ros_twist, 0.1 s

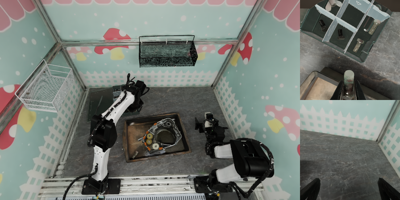R 366 -318 112, 98 0 -21, 3 -99 15, 92. L 430 145 141, 26 11 -96, 60 -80 7, 14. Camera -86 55 886, 62 -2 -79, -1 -100 1

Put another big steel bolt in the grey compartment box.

right_twist: {linear: {x: 0.000, y: 0.000, z: 0.000}, angular: {x: 0.00, y: 0.00, z: 0.00}}
right_gripper: {position: 0.092}
left_twist: {linear: {x: 0.143, y: 0.006, z: 0.008}, angular: {x: 0.09, y: -0.25, z: -0.48}}
left_gripper: {position: 0.000}
